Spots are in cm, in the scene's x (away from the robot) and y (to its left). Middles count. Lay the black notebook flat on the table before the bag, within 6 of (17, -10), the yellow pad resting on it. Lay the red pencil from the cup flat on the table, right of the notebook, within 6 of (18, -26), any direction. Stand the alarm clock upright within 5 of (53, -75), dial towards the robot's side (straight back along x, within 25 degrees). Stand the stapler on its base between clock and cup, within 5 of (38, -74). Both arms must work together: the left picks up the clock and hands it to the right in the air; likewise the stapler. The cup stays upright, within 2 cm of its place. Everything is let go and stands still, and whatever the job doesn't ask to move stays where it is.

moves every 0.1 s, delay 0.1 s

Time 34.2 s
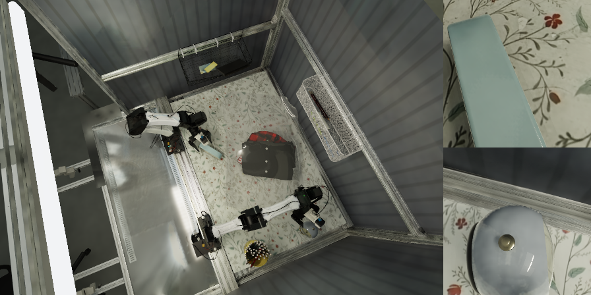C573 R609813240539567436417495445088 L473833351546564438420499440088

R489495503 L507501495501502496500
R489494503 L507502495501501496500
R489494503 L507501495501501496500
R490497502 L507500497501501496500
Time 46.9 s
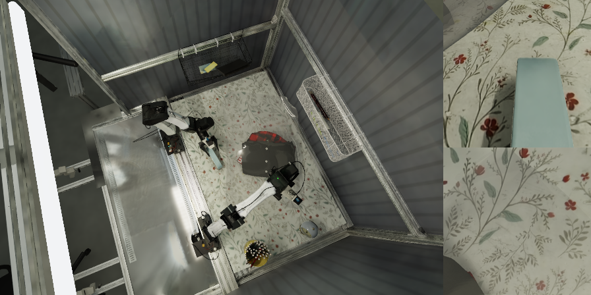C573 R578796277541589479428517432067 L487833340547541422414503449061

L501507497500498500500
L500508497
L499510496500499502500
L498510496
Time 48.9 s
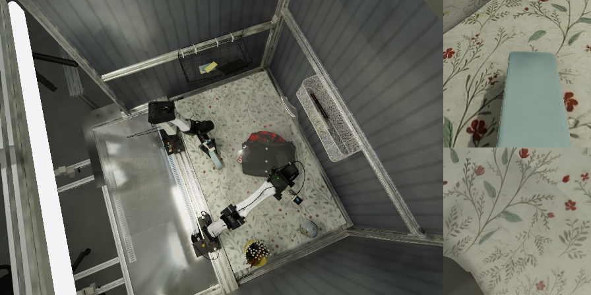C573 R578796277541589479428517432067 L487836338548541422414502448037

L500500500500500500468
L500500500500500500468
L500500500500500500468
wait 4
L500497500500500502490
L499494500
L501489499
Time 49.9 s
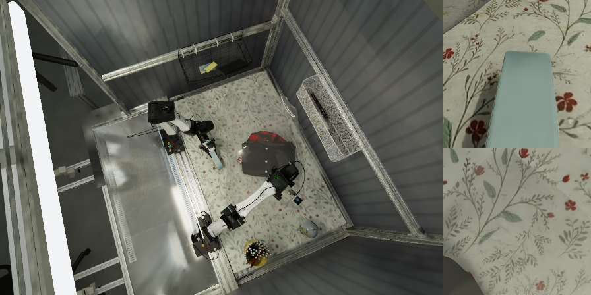C573 R578796277541589479428517432067 L486836338548541422415501448032

L503485499
L507479498
L511473498500501497490
L511476498499501496490
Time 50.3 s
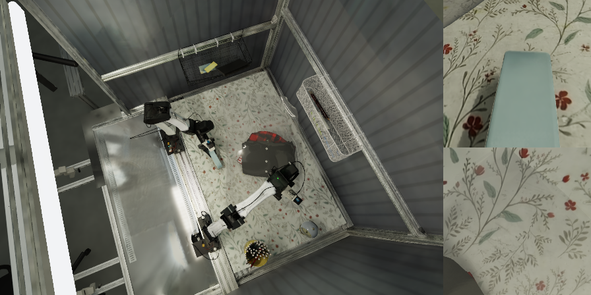C573 R578796277541589479428517432067 L486834338547544423415499447032

L508481498499502496490
L505488499499502497490
L505488499499502497490
L507486499499501495490
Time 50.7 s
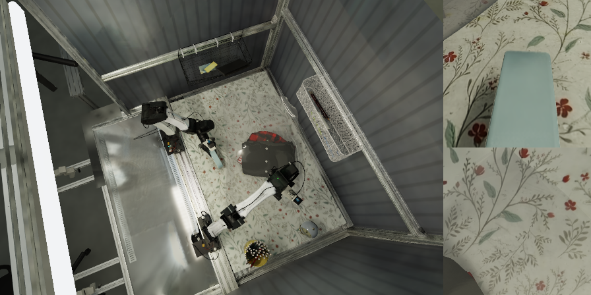C573 R578796277541589479428517432067 L486833338547545424415498447032

L508485499499501494490
L508485499499501494490
L506489499499501495490
L503493498499502497490
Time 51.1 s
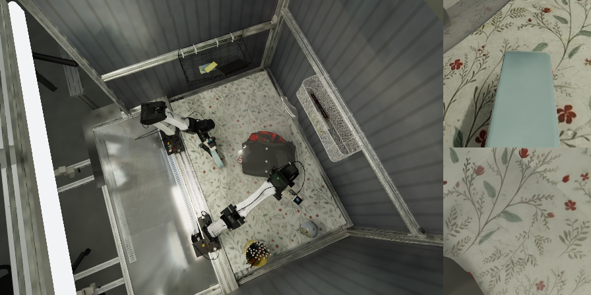C573 R578796277541589479428517432067 L488830338548543424415501447032

L500497498
L499497498
L499498498
L500498499
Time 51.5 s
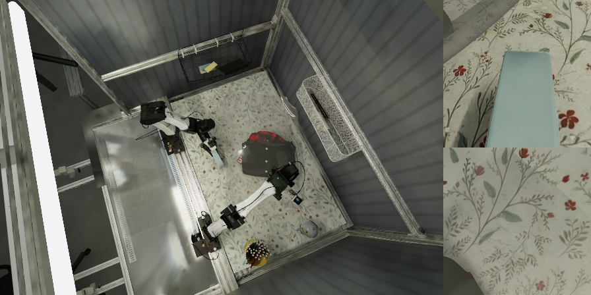C573 R578796277541589479428517432067 L489829338548542423415501448032

hold
hold
hold
hold
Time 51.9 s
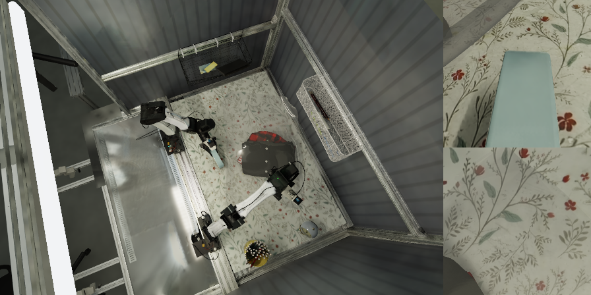C573 R578796277541589479428517432067 L488829337547542422414502449032

hold
L494496495500499502490
L488490491
L484478486502499500490
L483475485503497500490
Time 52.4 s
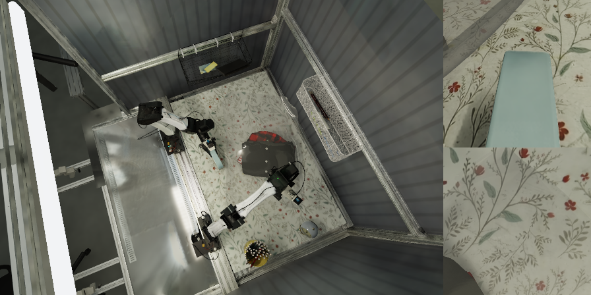C573 R578796277541589479428517432067 L487823334547538420413507452032

L486484490503496503490
L499484495504492503490
L511481499505489501490
L518474499506488498490
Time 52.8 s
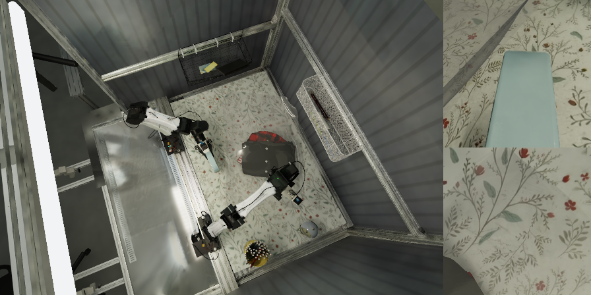C573 R578796277541589479428517432067 L483814329547537420412511454032

R491497508504498502500 L527471501507487495490
R482494516508497504500 L535473504508484494490
R476492521511495505500 L538478506508483495490
R467487528515493506500 L541483508508482496490
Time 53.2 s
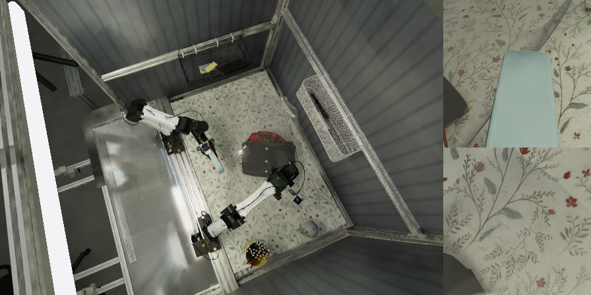C573 R577796279540590481429517432067 L489804326554536424416521450032

R460480531517492506500 L543484509508482496490
R457472532520492506500 L545483510508482495490
R466473523516495504500 L534487509506485495490
R465475522516495505500 L534486510506485494490
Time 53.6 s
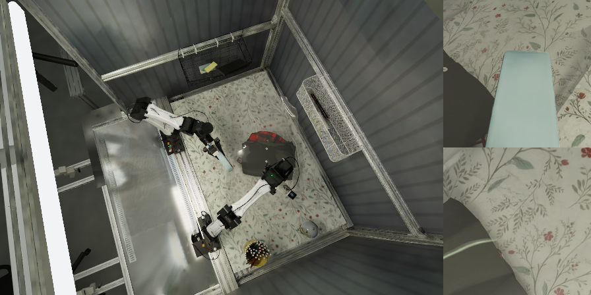C573 R568793289536593497433523430067 L501798326563540434423528443032

R463477523516494506500 L536485509506485494490
R458475528518492506500 L543479508507484492490
R464477522515493505500 L535481508505486492490
R464474523516493504500 L534481508505486492490
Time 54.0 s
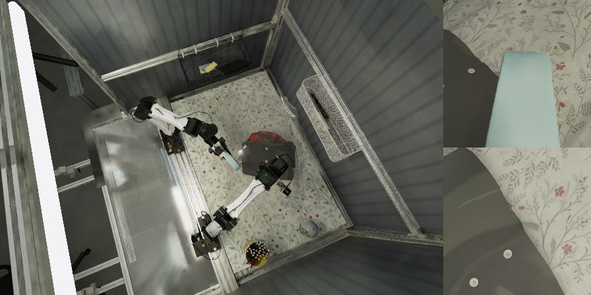C573 R560791295532595507435527429067 L508796326569541440428532439032

R464474524517493505500 L535481508505485492490
R459472528519492506500 L541479507506485491490
R467475523516494504500 L533481508505487491490
R467473523517494504500 L531481509504487491490
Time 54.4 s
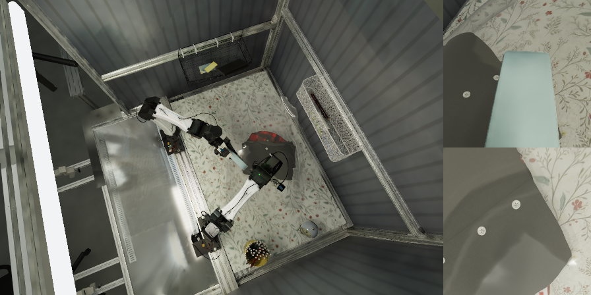C573 R552787302527594520438533429067 L517793325574542447433537435032

R465472525517493504500 L530481508504487491490
R463471526518492505500 L532480506504487491490
R461469530519491504500 L531479505504488491490
R462468530520491504500 L530479505503489491490
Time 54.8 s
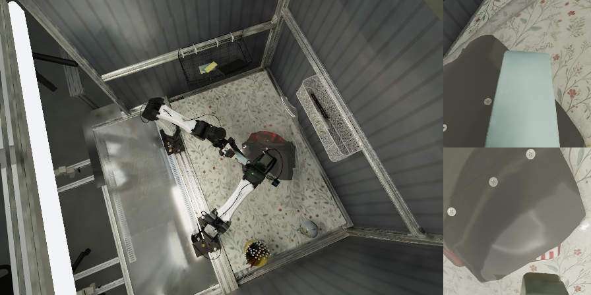C573 R542782310521592534441539430067 L524791325579541454439542433032

R472481529517493502500 L523481506502490492490
R483495528514495501500 L517485507502492493490
R492505524511497500500 L511488507501493494490
R497506522509498499500 L510488507501493494490
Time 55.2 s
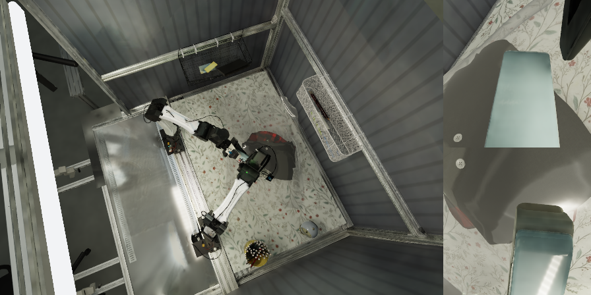C573 R537784316517589541443543430067 L527789324580540456441544432032

R498500520509498499500 L510488507500493494490
R498493517509498498500 L510489507500493494490
R497495514507498499500 L509489506500494495490
R495498511506498500500 L507491504500495496490
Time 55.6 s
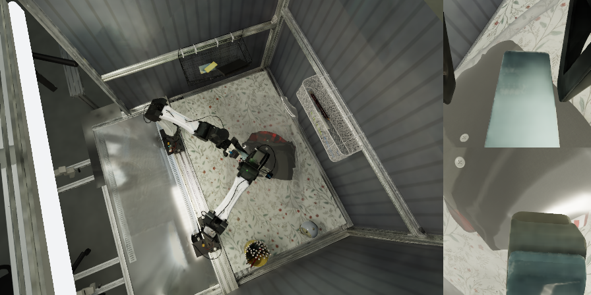C573 R538787320518588544443545432067 L528788325582539459444546431032

R494500510505498501500 L504494503500497497490
R494501509504497501500 L502498501
R495499509504497501500
R494500510504497501500 L499503500
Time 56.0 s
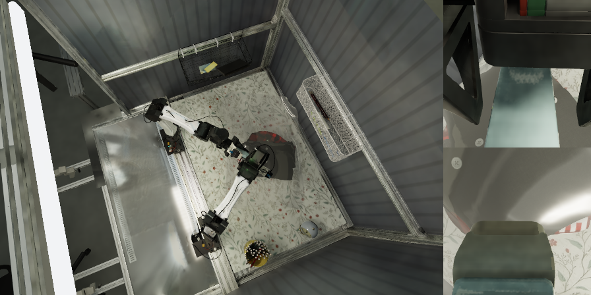C573 R538789321518588544443546432067 L530785326585535461448548429032

R494502510503497501500 L499503500
R494501509503497501500 L499503500
R494499508503497501500 L498503500
R495497507503498501500 L499503500
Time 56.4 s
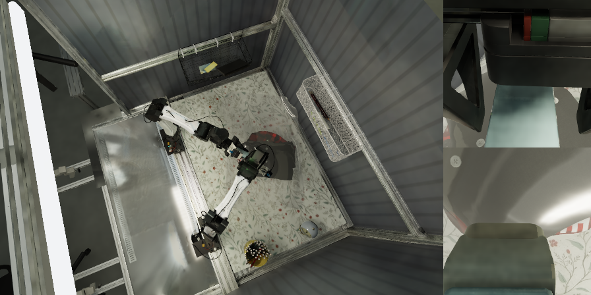C573 R538790321518588544443546432067 L530785326585535461448548429032

R495497506503498501500 L499503500
R495497506503498501500 L499503500
R495497506503498501500 L499503501
R495497506503498501500 L499503501
R496498504502498501500 L499503501
R497498502 L499503501
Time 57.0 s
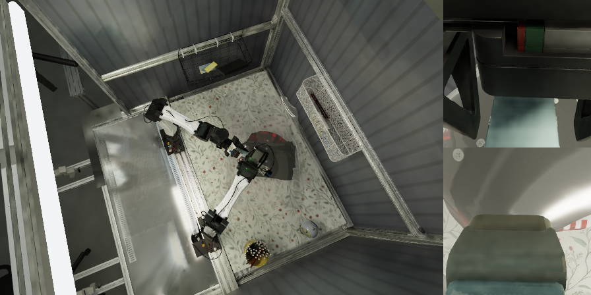C573 R537790323517587546444547432067 L530785326585535461448548429032

R498499501 L499503501
L499503501
L499503501
L499503500
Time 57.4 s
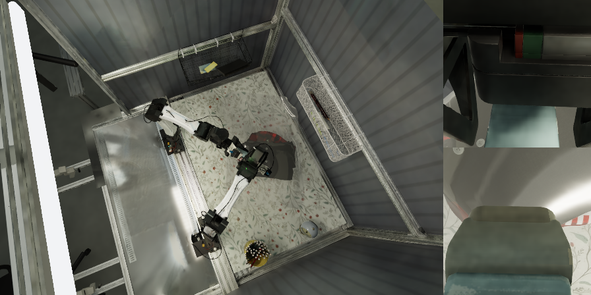C573 R536790323516587547444547432067 L530785326585535461448548429032

L499503500
L499502500
hold
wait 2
R501499499500500500460
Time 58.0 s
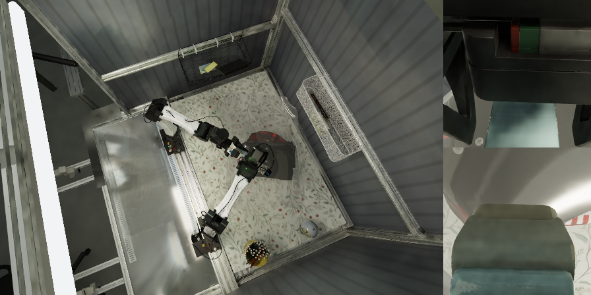C573 R536790323516587547444547432067 L530786326585536461448548429032

R501499499500500500460
R500499499500500500460
R500499499500500500468
R500499499500500500469
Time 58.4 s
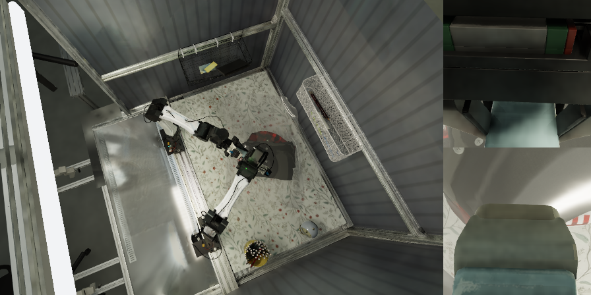C573 R536790323516587547444547432032 L530786326585536461448548429032

R500499499500500500469
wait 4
L500501500500500501532
L500501500500500501532
L500501500500500501527
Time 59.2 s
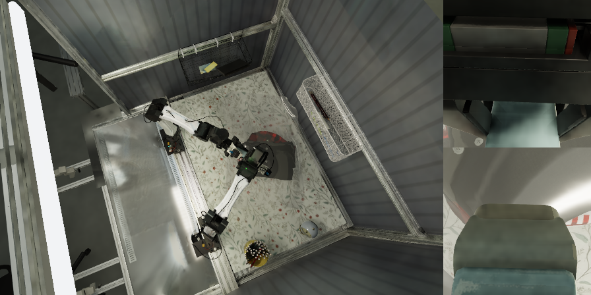C573 R536790323515587546444546431032 L530786326585536461448548429049

R501498501
R502497502
R502497502
R502497502 L486499506501500502500
R502497502 L472496512502500503500
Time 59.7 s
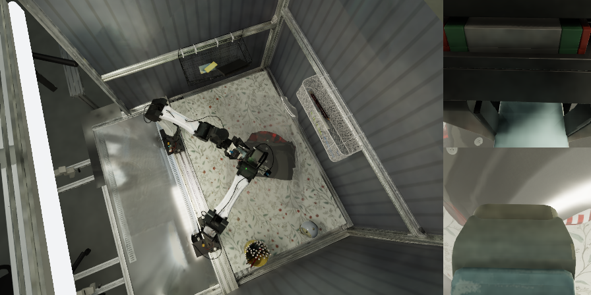C573 R536791323515588546444545431032 L530786326585536461448548429063

R502497502 L471497513502500504500
R501497502 L466497516502500504500
R501498502 L465503518503499506500
R501498502 L464509519504499507500
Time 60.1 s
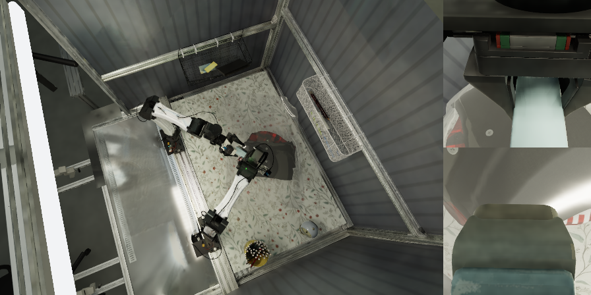C573 R536790323515587546444546431032 L521779330586534461449548429063

R501498501 L469506527506495506500
L475505536507491505500
L479507543508488505500
L485512533508490505500
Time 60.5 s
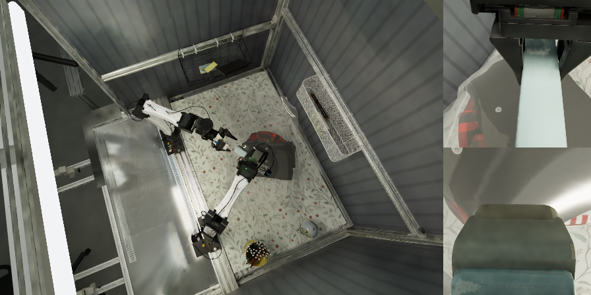C573 R536790323516587547444547431032 L512774338588534467454549426063

R505502486498500502490 L489511532508490505500
R510504472496500503490 L492511534509489505500
R508504473496500503490 L495511530508490505500
R509505464494501504490 L494506529507490503500
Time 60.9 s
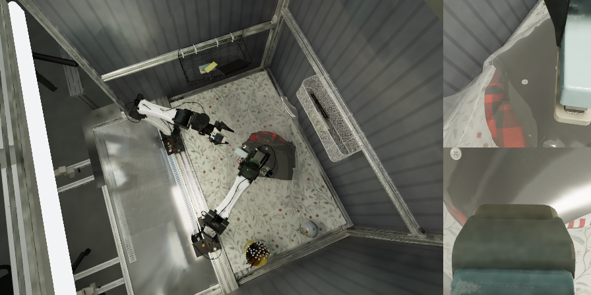C573 R539791320515588546443545431032 L510773346590536477460552424063

R507503461494501504490 L494502527507491502500
R508504457494501505490 L494499530507490502500
R510505453494501506490 L494497532507489502500
R510506452494502506490 L494495531507489501500
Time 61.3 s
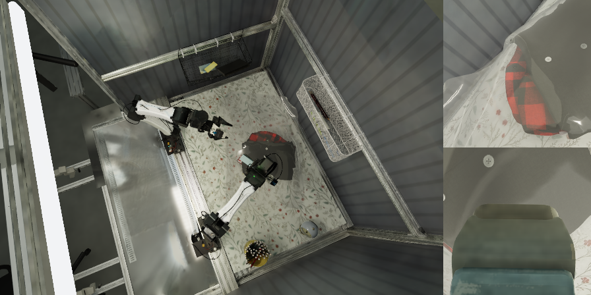C573 R545793308514590541439540431032 L509773355592538489468555423063

R508506453494501506490 L494494531507489501500
R505507453494501507490 L493494531507489501500
R505506454494501507490 L493493531507489501500
R504507454494501507490 L493493531507489501500
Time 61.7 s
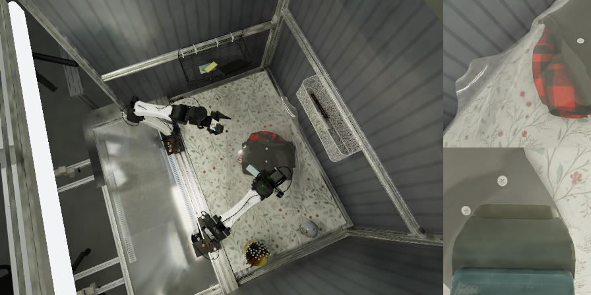C573 R551794296513592536435536433032 L508771363593537499476558422063

R503508454494501507490 L493493530507489501500
R502509454494501507490 L493493530507489502500
R501508454494501508490 L493493530507490502500
R501508454495501508490 L492493530507489502500
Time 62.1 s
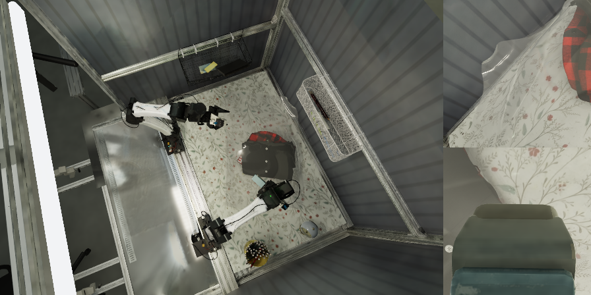C573 R557797280511594531431530434032 L507768372592536513486563423063

R500509454495501508490 L492494530507489502500
R501511456495501508490 L492494529506489502500
R500513457495501509490 L491493530506489502500
R500516457495501510490 L491492529506489501500
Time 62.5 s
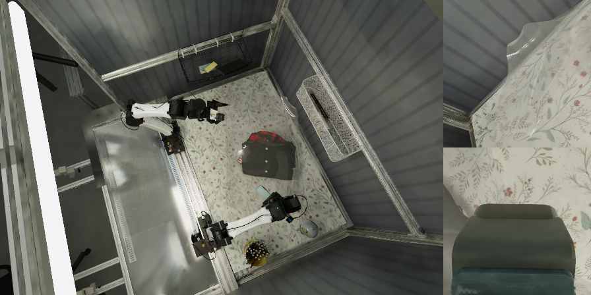C573 R561797267511595528428527436032 L506766380591536523493565425063

R500518457494502511490 L491493528507490502500
R502521457494502512490 L491493528507489502500
R503521457494502511490 L491492528507489502500
R504519457495502510490 L492492528506489502500
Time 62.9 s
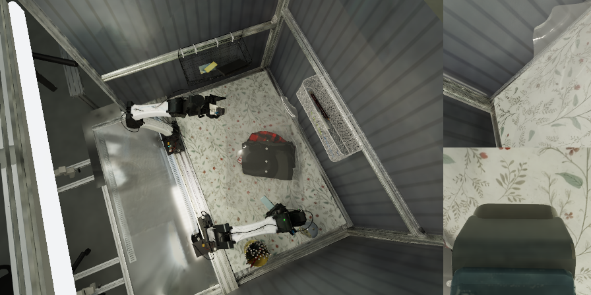C573 R564801254508597524424522439032 L504763388588534534502569427063

R506519458495503509490 L492493528506489503500
R507519460495504509490 L492494528506489503500
R508523461495504509490 L492495528506489504500
R503517474496502508490 L494498520505492504500
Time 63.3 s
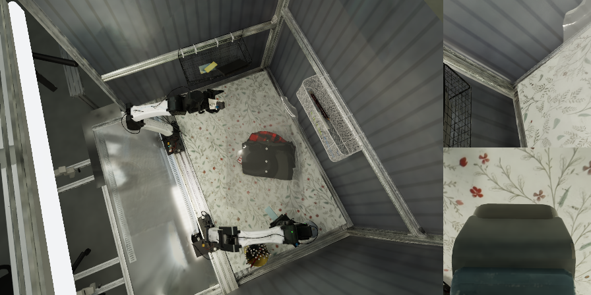C573 R568806240505598521420516442032 L502760396584531545511572431063

R505522479496503508490 L494498520504492504500
R509526482497504507490 L493497521504492503500
R514534480497506508490 L492495526505490503500
R515541484497506508490 L492494526505489503500
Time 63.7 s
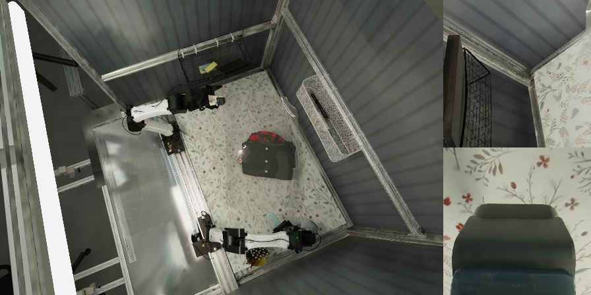C573 R572813234502598517417512445032 L501758402579530553516574434063

R515543489497507508490 L492493525505489503500
R513539494497506507490 L493493524505490503500
R508536497497505507490 L492493523505491503500
R503532498498504507490 L493494521505492502500
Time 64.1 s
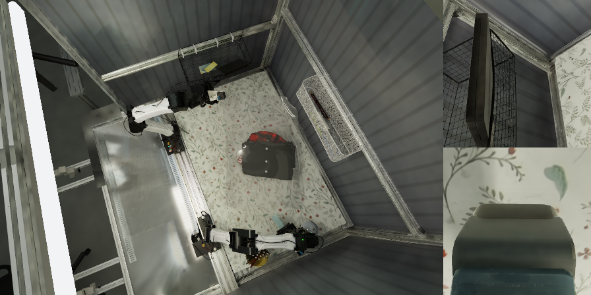C573 R578825230500599516415509448032 L499756409573529562521576439063

R500528499498504506490 L494495518504493502500
R495523499499503506490 L497495513503494501500
R490523499499503508490 L498494511503495501500
R486523498499502510490 L498494510503496501500
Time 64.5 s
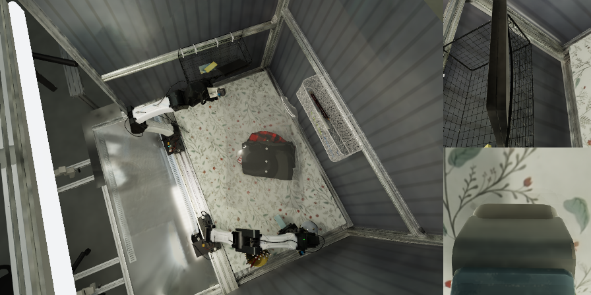C573 R582831230503599515414510450032 L497755413569528567524578442063

R484524499499502510490 L498495510503496501500
R482524499499502511490 L498495510503497500500
R482523499499502511490 L499496509502497500500
R483521499499502510490 L499495509502497500500
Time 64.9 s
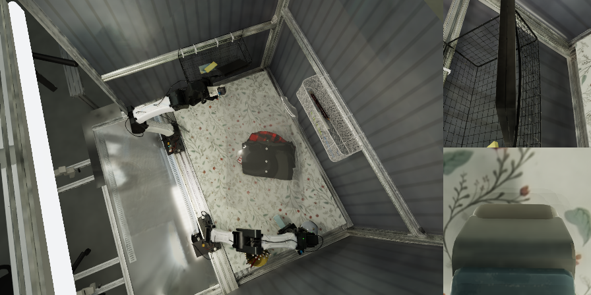C573 R582834230502599515414509450032 L496755415567528569525578443063

R483521499499502510490 L499496508502497501500
R483518499499502510490 L499496507502498501500
R484515499499502510490 L499496506502498501500
R484514499499502510490 L500497505
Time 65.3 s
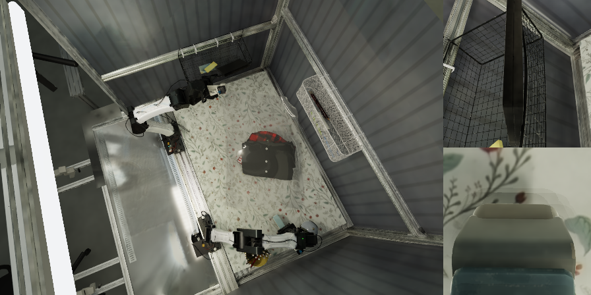C573 R582836230502599515414509450032 L496754416566528570526579444063

R483513499499502510490 L500497504
R483513499499502510490 L500498504
R483513499499502510490 L500498503
R483511499499502509490 L500498502
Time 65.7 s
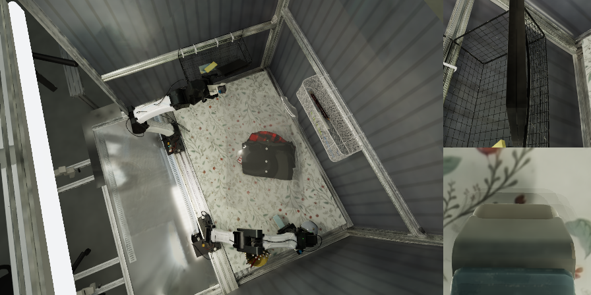C573 R581837230500599515413508450032 L496754417566527570526579445063

R486507499499501508490 L500498501
R491502500500500505490
R497499500
R500498500
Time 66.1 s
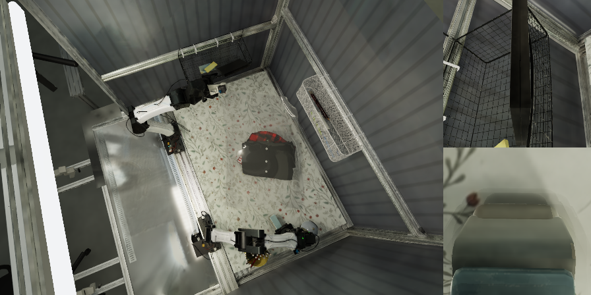C573 R577840230493599514413500451032 L496754417565527571526580446063

R503497500
R503497500
R504497500
R504497500
R504498500
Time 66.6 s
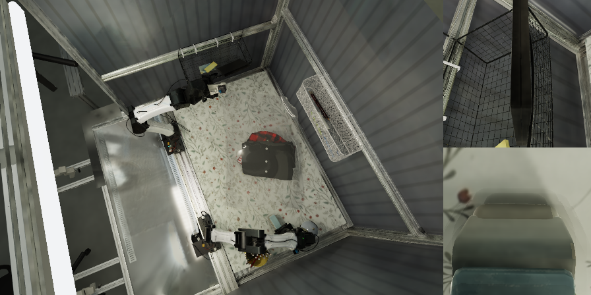C573 R577840230492599514413500451032 L496753417565527571526580446063

R502499500
hold
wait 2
R500500500500500499529 L500500500500500499494
R500500500500500499529 L500500500500500499494
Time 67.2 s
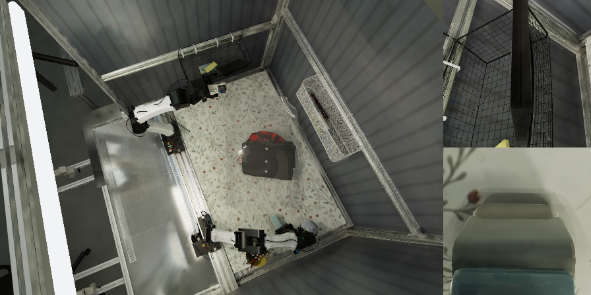C573 R577839229493599514413500451033 L496753417565527571526580446062

R500500500500500499526
hold
L499502500
L499502500
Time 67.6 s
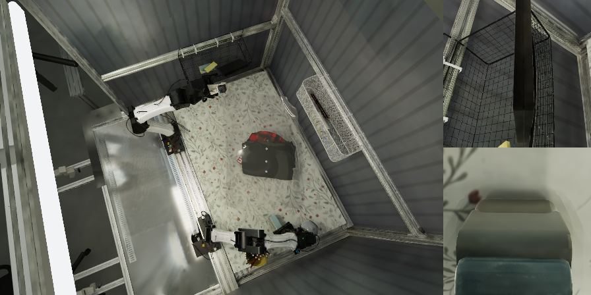C573 R578839229493599514413501451060 L496753417565526571527580446058

R497489499500500501500 L508503507499498500500
R493478497500500503500 L516505515498496500500
R494466496500500503500 L527507523496495501500
R497458495 L531505527496494500500
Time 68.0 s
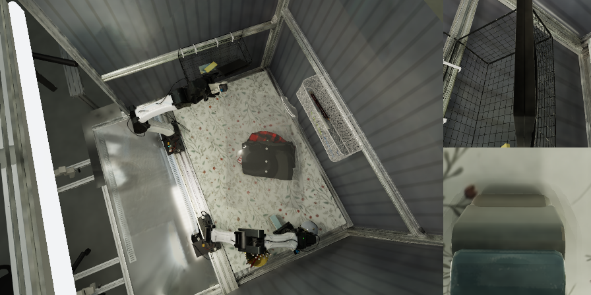C573 R577838229491599514413499451060 L499754420563528572527579446058

R497463496 L524501520497495499500
R492466496 L519497516498497497500
R490468497 L515496514499498497500
R491467497 L515497515500498497500
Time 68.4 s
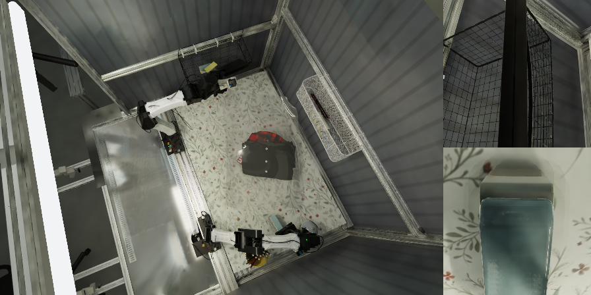C573 R577829229490599514413498451060 L507757427559531575529578445058

R493470498 L514500511
R494474498 L512502509
R495478498500500498500 L510501508
R497481498 L509500508499501499500
